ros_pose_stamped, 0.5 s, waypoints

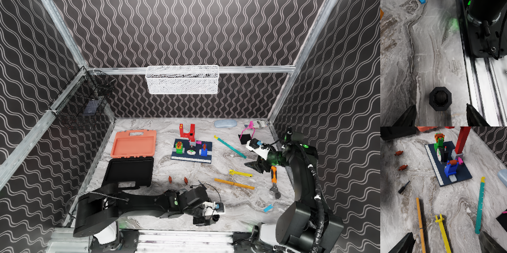R 300 -287 224, 41 65 -64, 89 -44 12, 74. L 97 -119 70, -3 -70 -72, -100 4 0, 59. Camera -82 -44 870, 66 4 -75, 3 -100 -3
right_pose: {position: {x: 0.2998, y: -0.2867, z: 0.2238}, orientation: {x: -0.755, y: -0.500, z: -0.386, w: 0.174}}
right_gripper: {position: 0.0740}
left_pose: {position: {x: 0.0975, y: -0.1187, z: 0.0701}, orientation: {x: 0.640, y: -0.670, z: 0.261, w: 0.272}}
left_gripper: {position: 0.0594}

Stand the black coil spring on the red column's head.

right_pose: {position: {x: 0.2998, y: -0.2866, z: 0.2238}, orientation: {x: -0.756, y: -0.499, z: -0.385, w: 0.175}}
right_gripper: {position: 0.0744}
left_pose: {position: {x: 0.0972, y: -0.1353, z: 0.0415}, orientation: {x: 0.639, y: -0.667, z: 0.268, w: 0.273}}
left_gripper: {position: 0.0599}
